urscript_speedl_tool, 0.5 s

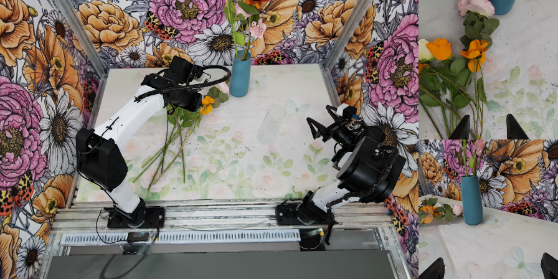R 384 702 483, -54 0 84, 84 1 54, 94. L -67 682 529, 33 85 42, 86 -8 -50, 37. Camera 888, -2 88 48, 100 2 0

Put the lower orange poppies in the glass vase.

speedl(in_tool([0.000, 0.000, 0.000, 0.00, 0.00, 0.00]), a=5) # right
rq_move(1) # right
speedl(in_tool([-0.087, -0.010, -0.015, 0.11, -0.38, -0.07]), a=5) # left
rq_move(155) # left
